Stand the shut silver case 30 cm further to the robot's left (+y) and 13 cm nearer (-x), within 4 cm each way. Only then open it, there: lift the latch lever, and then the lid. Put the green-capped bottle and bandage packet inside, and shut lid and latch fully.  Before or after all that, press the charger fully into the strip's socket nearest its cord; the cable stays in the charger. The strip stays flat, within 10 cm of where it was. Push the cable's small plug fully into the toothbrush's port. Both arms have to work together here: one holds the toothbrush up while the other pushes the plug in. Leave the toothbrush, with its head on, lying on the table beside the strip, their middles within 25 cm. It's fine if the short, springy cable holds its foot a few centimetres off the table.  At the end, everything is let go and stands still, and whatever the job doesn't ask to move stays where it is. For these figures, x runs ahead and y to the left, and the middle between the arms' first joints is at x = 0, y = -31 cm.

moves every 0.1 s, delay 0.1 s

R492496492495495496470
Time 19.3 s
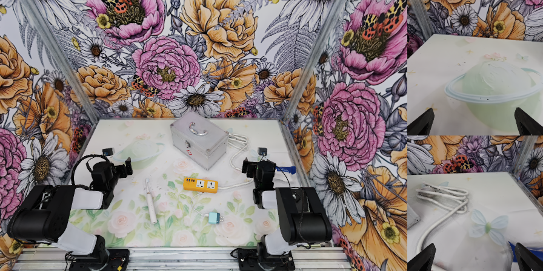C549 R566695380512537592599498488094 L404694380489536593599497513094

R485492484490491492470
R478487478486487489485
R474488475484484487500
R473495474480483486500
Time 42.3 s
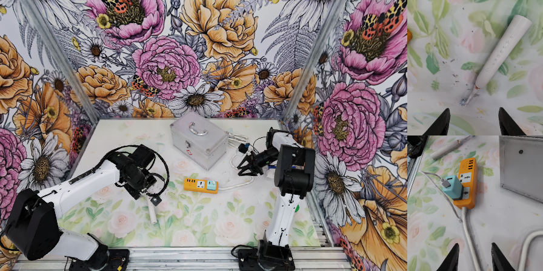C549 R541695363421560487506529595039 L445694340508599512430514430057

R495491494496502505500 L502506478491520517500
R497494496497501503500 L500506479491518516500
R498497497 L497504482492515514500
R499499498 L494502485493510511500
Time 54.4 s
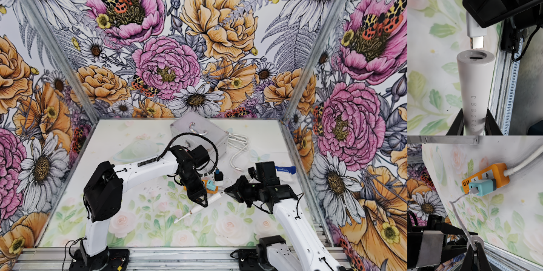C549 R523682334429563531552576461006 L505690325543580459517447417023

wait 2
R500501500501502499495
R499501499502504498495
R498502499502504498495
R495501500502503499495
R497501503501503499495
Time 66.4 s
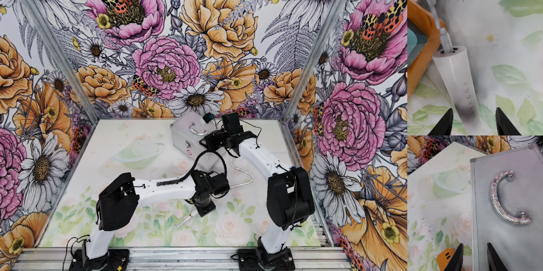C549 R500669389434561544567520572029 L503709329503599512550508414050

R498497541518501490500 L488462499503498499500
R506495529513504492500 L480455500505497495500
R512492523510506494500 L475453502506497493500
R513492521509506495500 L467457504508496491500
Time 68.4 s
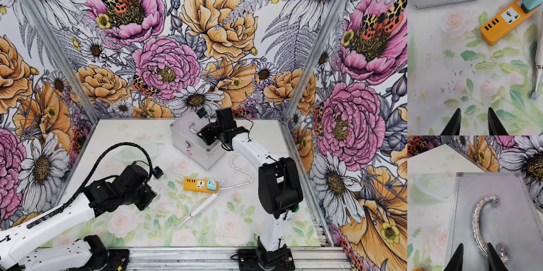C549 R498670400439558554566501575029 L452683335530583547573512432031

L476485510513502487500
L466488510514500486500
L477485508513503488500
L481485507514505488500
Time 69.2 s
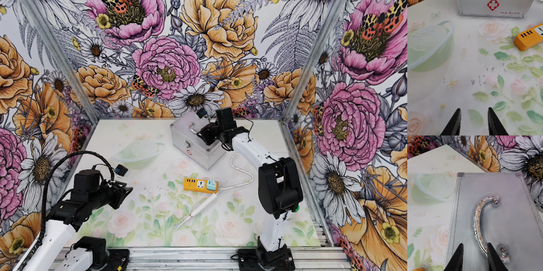C549 R498669400439558553566501575029 L427683340537567564584505447031

L483485507518509489500
L474487508519506489500
L482485506518507492500
L490484505518510493500
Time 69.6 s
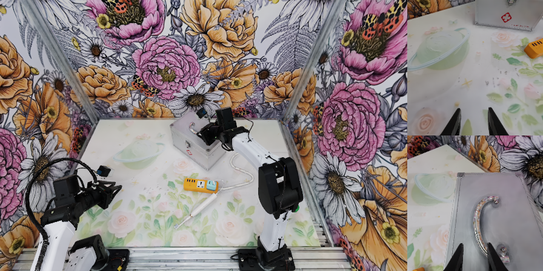C549 R498669400439558553566501575029 L416683342540557572587500451031

L492484505517509494500
L490485505516507495500
L491486504515506496500
L494486503514506498500
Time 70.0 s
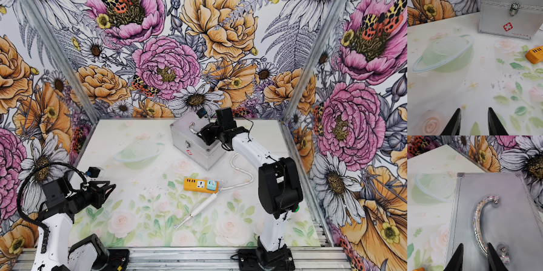C549 R498669400439558553566501575029 L410683343545549575587496450031

L495487503513506498500
L496488502512505499500
L496488502511504499500
L495488502511504499500
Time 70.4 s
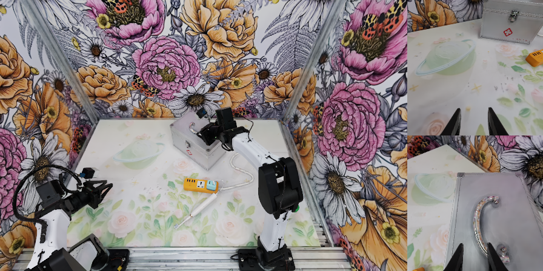C549 R498669400439558553566501575029 L407683344548543576586495449031

L495488502511503499500
L497488502510503500500
L500487502510504501500
L502488501508504501500
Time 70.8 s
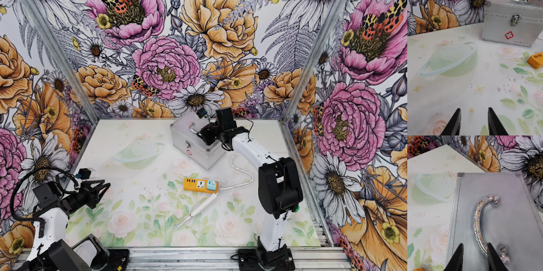C549 R498669400439558553566501575029 L405683344548540578586495449031

L501489501507503501500
L501489500507503501500
L501489500507503501500
L501490501506502501500
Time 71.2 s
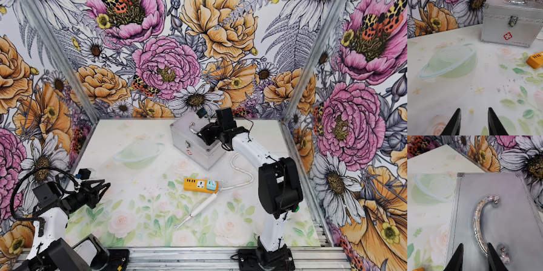C549 R498669400439558553566501575029 L405682344549539578585496448031

L501492501505502501500
L500494501503501501500
L500496500
L499498500
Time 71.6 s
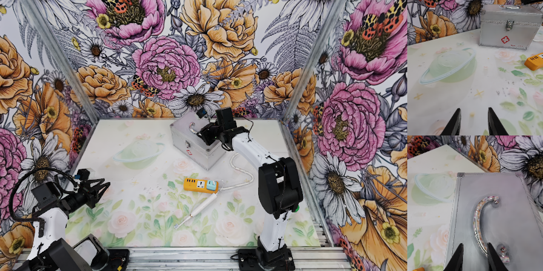C549 R498669400439558553566501575029 L406681344551535579584498446031

L499498501
hold
hold
hold
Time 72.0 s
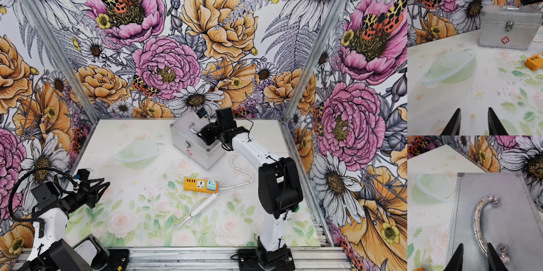C549 R498669400439558553566501575029 L406680345551535579584499446031

hold
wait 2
R494505506
R489509511
R486513514
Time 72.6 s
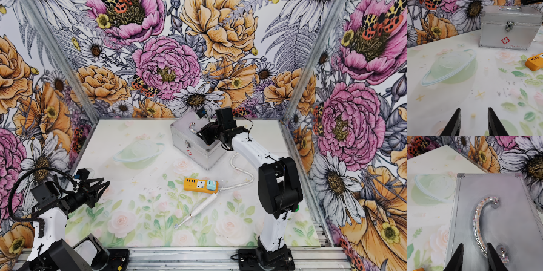C549 R498669401438558554566501575029 L405680345551535579584500446031

R487517513
R488516509
R488512508
R490509507
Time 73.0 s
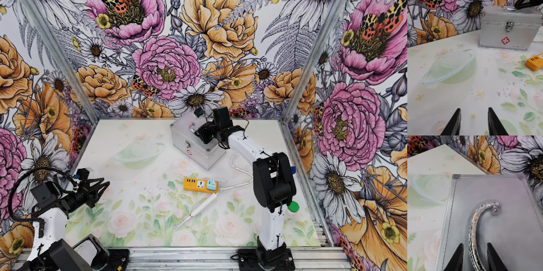C549 R495673405438558553566501576029 L405680345551535579584499446031

R493507506
R493508505
R493509505
R491511505
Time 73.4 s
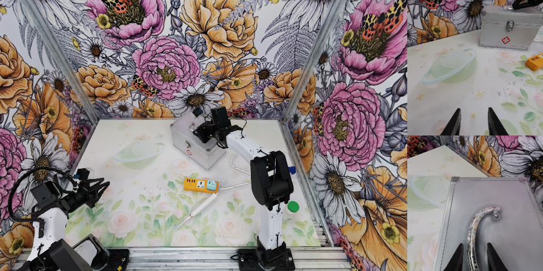C549 R493673407438557554566501576029 L405680345550535579585499447031

R492512504
R494511503
R496509502
R497507502
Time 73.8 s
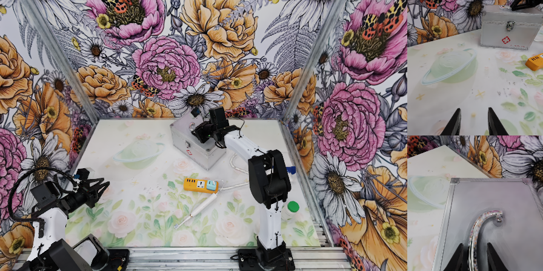C549 R492675407438557553565501576029 L405680345550535579585499447031

R498508502
R498507502499501499472
R498508501499501499472
R499508501499502499487
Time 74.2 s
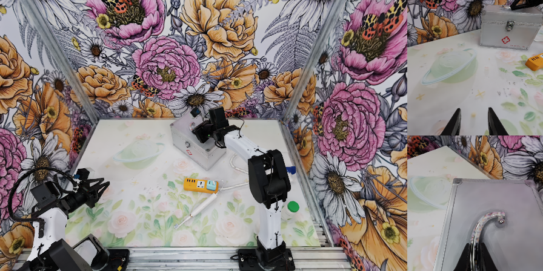C549 R491674408437557553565500576013 L405680345550535579585499447031

R501509501498502498490
R500509500498501499490
R500509500498501499490
R500508499
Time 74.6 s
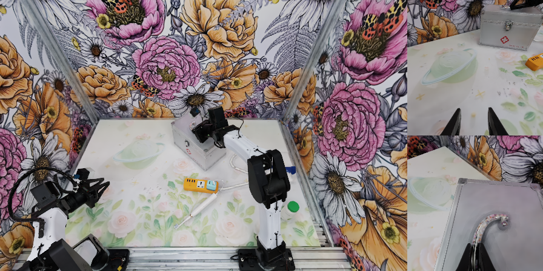C549 R491674408438556554565500576011 L405680345550535579585499447031

R501508499
R501508499
R501508499
R501508499
R501508498
R501508498
R501508499
R501508499
R501508498
R501508498
R501508498
R501508498
R501495499
R500483499
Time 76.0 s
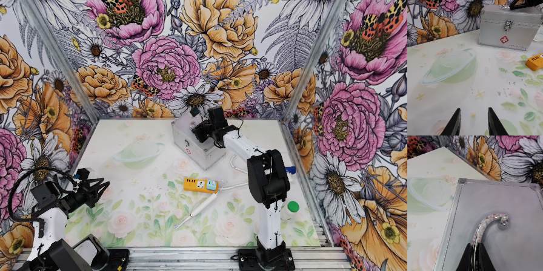C549 R491674408438556554566500575011 L405680345550535579585499447031

R499472499
R498461497
R485456493501497500490
R471451490504495501490
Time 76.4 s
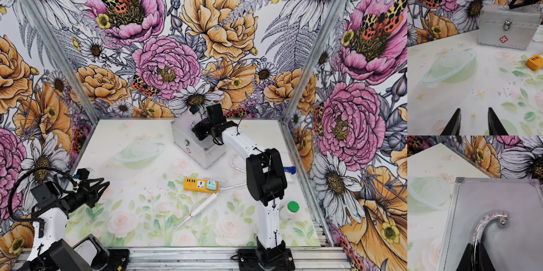C549 R491674409441561552568503573011 L405680345550535579585499447031

R468450490507494502490
R457450487509492504490
R451451485510490506490
R449451486511490507491
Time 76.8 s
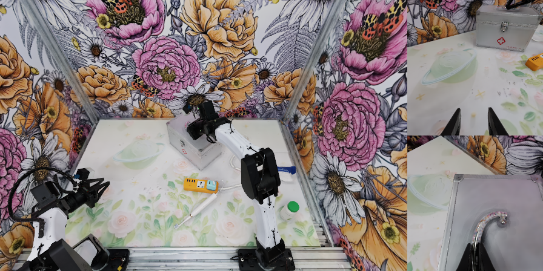C549 R484674408444566549568504573011 L405680345550535579585499447031

R447451486512490507491
R445451485512490508491
R448451486511491508491
R447451483511491509491
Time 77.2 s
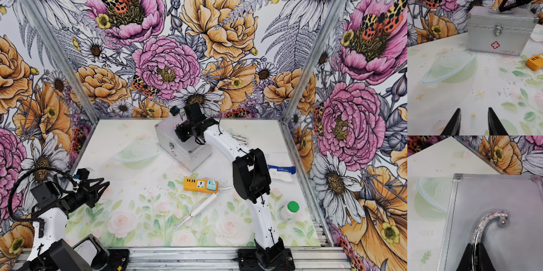C549 R470674405442566547565502576011 L405680345550535579585499447031

R447452481511491509491
R451452480510491509491
R450453477510490509491
R450454474509490509491
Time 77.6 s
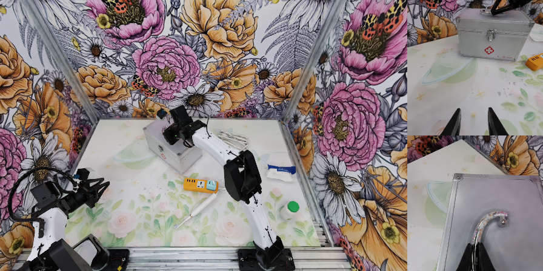C549 R458674401440566546562501579011 L405680345550535579585499447031

R456454475509490509491
R455455471508490509491
R455456468508490509491
R459457470508491509491
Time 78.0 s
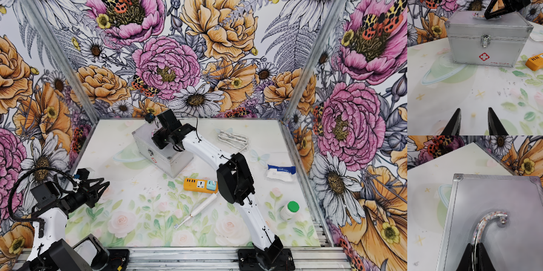C549 R448674396439565544559500581011 L405680345550535579585499447031

R457458466507490510491
R455459464507490510491
R458460467507490510491
R456462465506490510491
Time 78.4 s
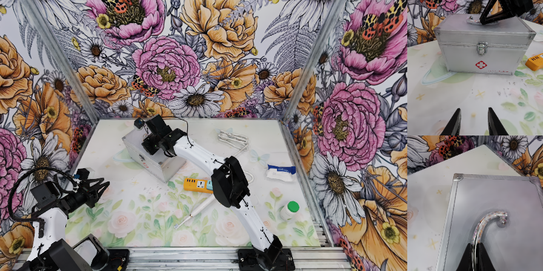C549 R437674387437565543556499583011 L405680345550535579585499447031

R455463463506490510491
R458464465505490509491
R466468471505491509491
R474471477504492509491
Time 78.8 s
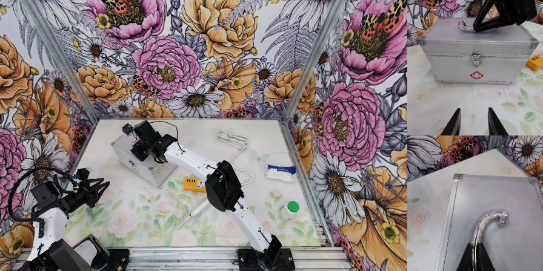C549 R428674380435564542553498585011 L405680345550535579585499447031

R482478483503493508491
R486484487502493506491
R487489488501493505491
R487493488501493504491
R487496488500493503491
R487498488500493503491
R487501488500493503491
R488504488500493502491
R488507488500493502491
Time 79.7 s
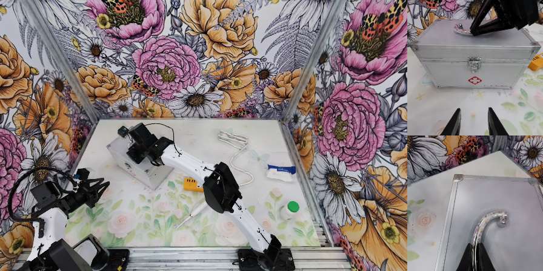C549 R425674378434563541552498585011 L405680345550535579585499447031

R489509488499494502491
R490509488499494502491
R491509487499494501491
R492509486498493500491
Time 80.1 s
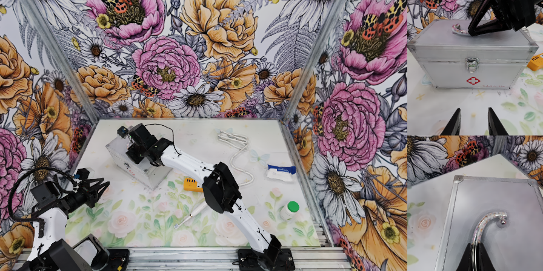C549 R424674379433561542552498586011 L405680345550535579585499447031

R494509486498494499491
R494509486498494499491
R494509486498494499491
R495509486498494499491
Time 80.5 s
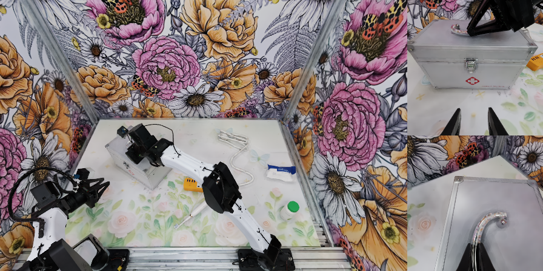C549 R423674379432560542552498586011 L405680345550535579585499447031

R495509486497494499491
R496509486497494498491
R496509486497494498491
R496509486497494498491
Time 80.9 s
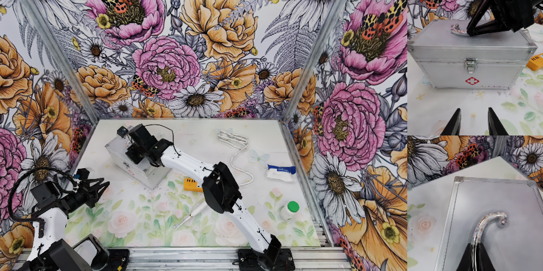C549 R423674379432559543552498586011 L405680345550535579585499447031

R496509486497494498491
R496509486497494498491
R498505494498497499519
R500500501500500500519
R500500501500500500515
R503498502
R504486503
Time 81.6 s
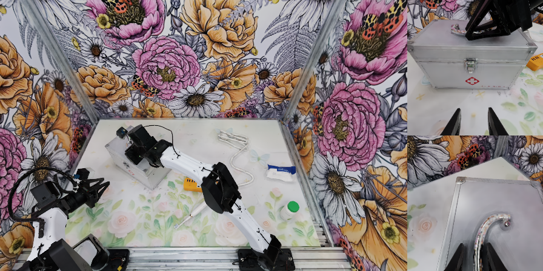C549 R422675378431559542551498586028 L405680345550535579585499447031

R505475503
R505464503501501500500 L505506509
R506453503 L510512518
R511451500503501503500 L513519526
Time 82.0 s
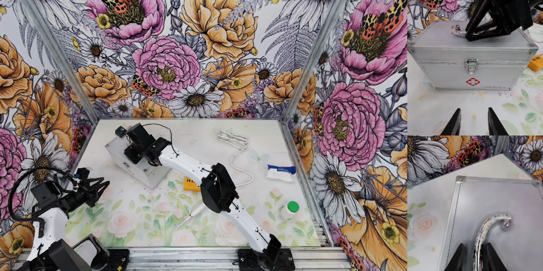C549 R422674378433562541551499586028 L406680346551535579584500446031

R516455497503501503500 L511523529499497499500
R527465492502501502500 L506519531501495500500
R532457490502502503500 L503513529503494502500
R534447491504503505500 L501508526504494502500
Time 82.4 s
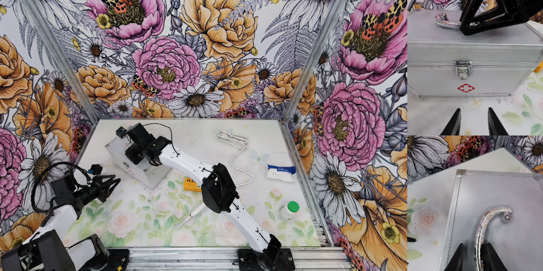C549 R425675376435565539551499586028 L413688353554537575582496443031

R524449497504502506500 L498503518504494502500
R520452500505503507500 L496501510503495502500
R519454501505503508500 L496500504502496502500
R520454499505503508500 L498503501501497501500
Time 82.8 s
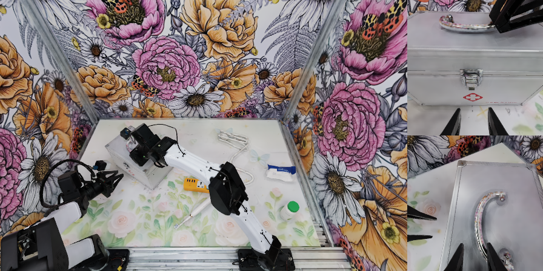C549 R430673373436567539551499586028 L413689358552535578584498445031

R519454500505503507500 L499504500
R516453502505502508500 L500504499
R515450504506503509500 L500504499
R516447504506503509500 L500502499
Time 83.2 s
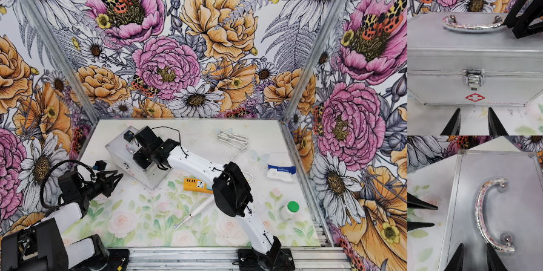C549 R434675370438569537552500585028 L412689359550535579585499447031

R515443504507503510500
R512444505508502510500
R509446507508502510500
R507447508508502510500
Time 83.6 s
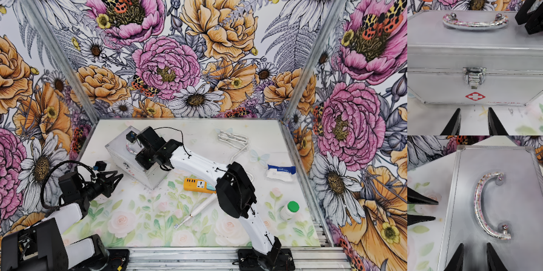C549 R437674369439570537553501585028 L412689359549535580585499448031

R506448508508502510500
R506448508507502510500
R506449508507502510500
R506452507507502509500
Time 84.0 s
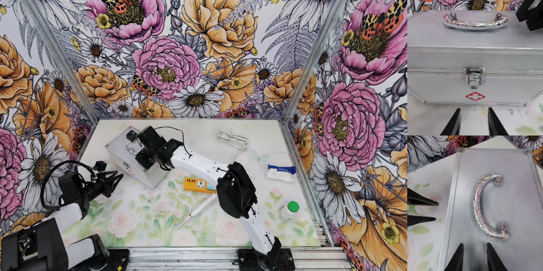C549 R437672370438569538553501585028 L412689359549535579585499448031

R503460504506501508500
R500475501504500505500
R498491500
R498502500
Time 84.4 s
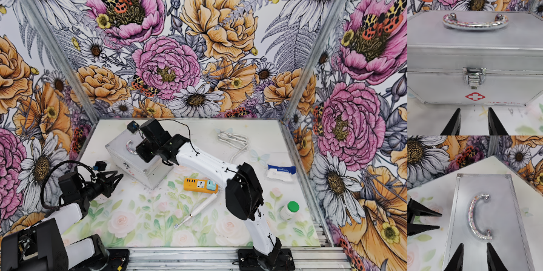C549 R438660371433561543554500584028 L412689359549535580585499448031

R499504500
R499504501
R499505501
R499506500
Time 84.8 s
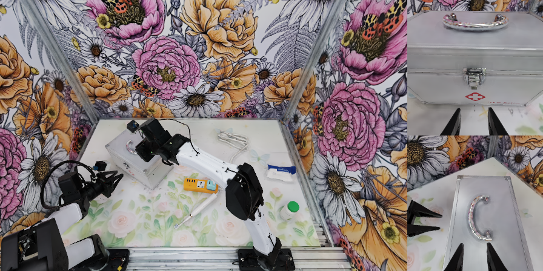C549 R438659371433560543554500584028 L412689359549535580585499448031

R500508500
R500509500
R500509500
R500508500
R500508500
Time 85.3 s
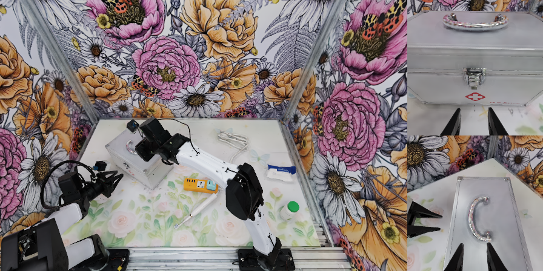C549 R438659372433560543554500584028 L412689359549535580585499448031

R500505500
R500502500
hold
hold
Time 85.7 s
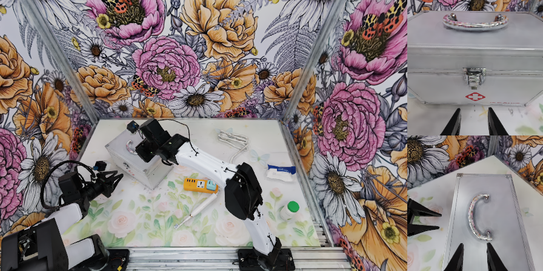C549 R438661371434561543554500584028 L412689359549535580585499448031

hold
L504504506500501500500
L507507512501502500500
L506507513
L502506515
L500501516504499501500
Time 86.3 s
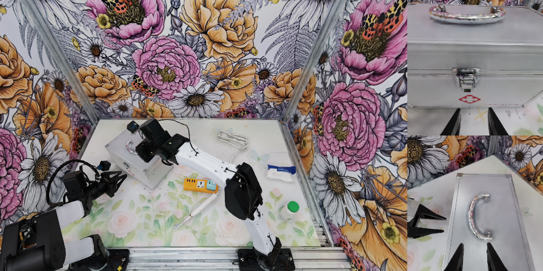C549 R438661371434561543554500584028 L415692360553536577583497444031

L501502517503499501500
L499500514503499501500
L499497514504498501500
L498496515504498501500
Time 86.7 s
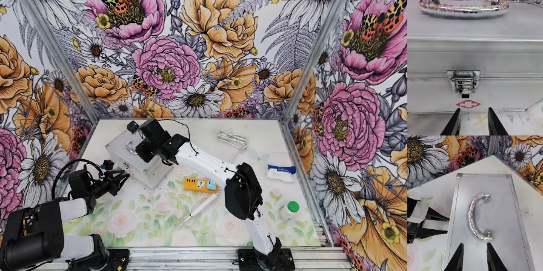C549 R438661371434561543554500584028 L417694362554536576582497443031

L498496514503498501500
L498497514503498501500
L498496516503497502500
L498496515503498502500
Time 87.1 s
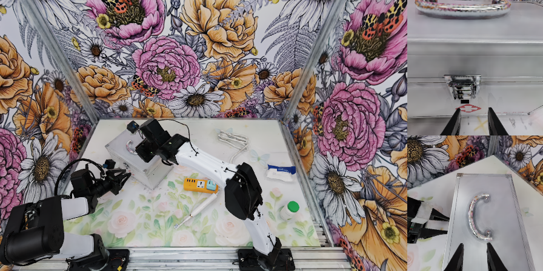C549 R438661371434561543554500584028 L418695364554535576582497443031

L496494514503498501500
L494493512503497501500
L495494510503497501500
L495495510503498501500
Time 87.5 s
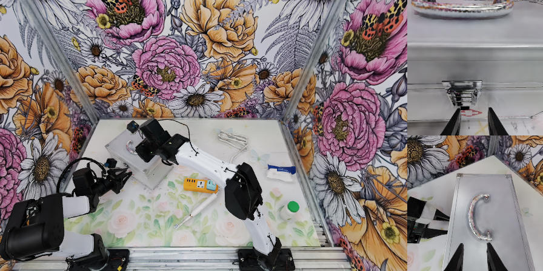C549 R438661371434561543554500584028 L419695365554535576582498443031

L496495509503498501492
L496496508502498501492
L497496505502499501484
L499498503501500500485
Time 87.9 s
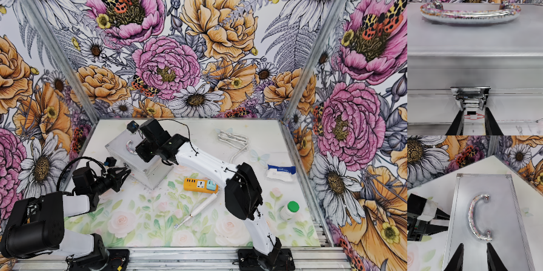C549 R438661371434561543554500584028 L418694367552534578583499444021

L500500501500500500488
L500500500500500500492
L500500499500500500493
L500500499500500500495
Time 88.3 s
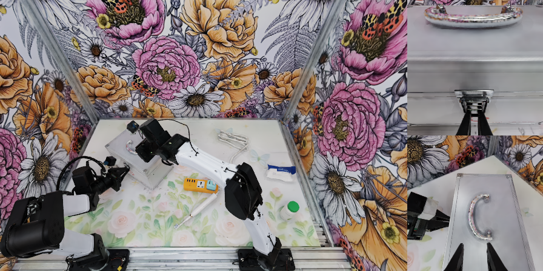C549 R438661371434561543554500584028 L418694368552534578583500445009

L500500499500500500495
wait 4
L500500498494500504492
L499500497488500508492
L498500496483500511492
L497500495481500513492
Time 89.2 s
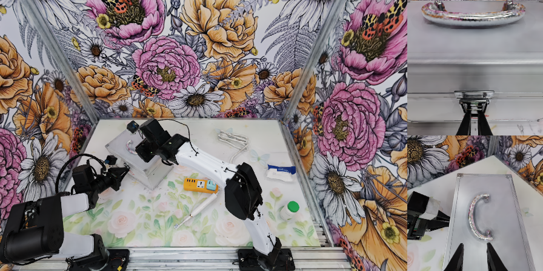C549 R438661371434561543554500584028 L417694367550541576584500445009

L497500494480500513492
L497500492480500514492
L497499491479500514492
L497499490479500514492
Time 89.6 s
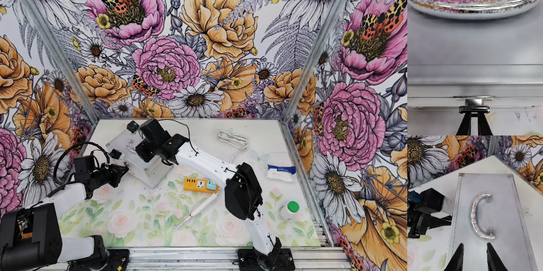C549 R438661371434561543554500584028 L417694367544561566584500445009

L497498490479500514492
L496498491480501514492
L496497492480501513492
L497497492480501513492
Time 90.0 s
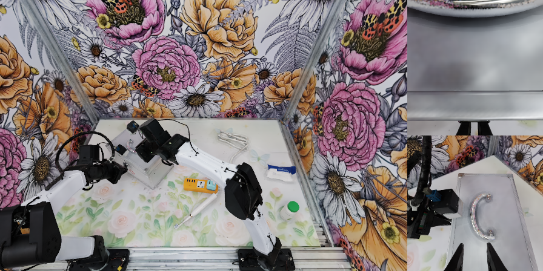C549 R438661371434561543554500584028 L416693366533579552584500446009

L497498493486501510492
L498499494492501506492
L499499495497502503492
L499499496498502502492
